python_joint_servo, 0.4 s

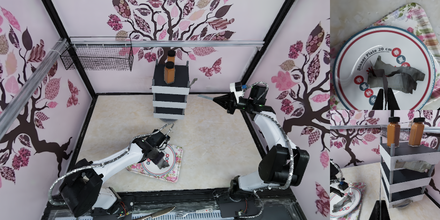R joints -14 86 72 -17 -82 -28, 364 -226 334, 35 93 -7, 94 -35 -2, 2. L joints -49 83 52 -39 2 0, 209 77 75, 22 -25 -94, -74 -67 1, 6. Camera -112 80 870, 62 -7 -78, -9 -100 2
right.servo_j([-0.249, 1.493, 1.265, -0.290, -1.439, -0.491])
right.gripper.move(0.002)
left.servo_j([-0.849, 1.451, 0.905, -0.689, 0.029, 0.007])
left.gripper.move(0.006)

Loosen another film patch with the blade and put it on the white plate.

right.servo_j([-0.249, 1.499, 1.266, -0.301, -1.446, -0.493])
right.gripper.move(0.000)
left.servo_j([-0.856, 1.449, 0.892, -0.690, 0.022, -0.003])
left.gripper.move(0.000)
